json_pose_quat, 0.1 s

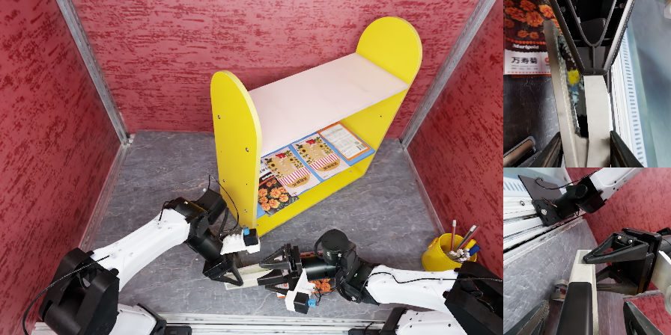R 128 13 140, -7 97 -23, 44 24 87, 68. L 132 85 130, -34 -64 -69, -91 4 42, 39. Camera -133 64 871, 64 -1 -77, 1 -100 2
{"right": {"position": [0.128, 0.013, 0.140], "rotation": [0.170, -0.155, -0.767, -0.598], "gripper": 0.068}, "left": {"position": [0.132, 0.085, 0.130], "rotation": [0.382, 0.687, -0.611, 0.090], "gripper": 0.039}}

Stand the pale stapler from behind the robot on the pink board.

{"right": {"position": [0.119, 0.010, 0.136], "rotation": [0.172, -0.151, -0.768, -0.598], "gripper": 0.047}, "left": {"gripper": 0.000}}
